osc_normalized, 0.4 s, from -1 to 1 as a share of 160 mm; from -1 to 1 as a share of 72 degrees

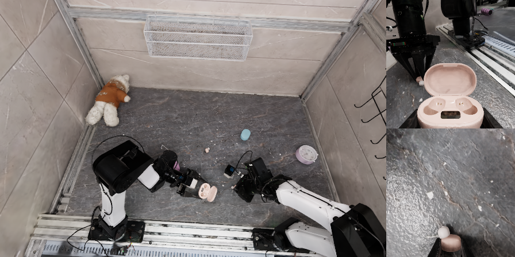R 190 -159 17, 22 34 -91, 84 -54 0, 19. L 158 -4 63, -31 -93 -17, -92 35 -20, 59. Camera -84 40 869, 55 1 -83, 5 -100 3

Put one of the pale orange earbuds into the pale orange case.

[-0.004, 0.015, 0.151, 0.004, 0.017, -0.008, 0.66, -0.002, 0.000, -0.001, 0.000, 0.000, 0.000, -0.04]
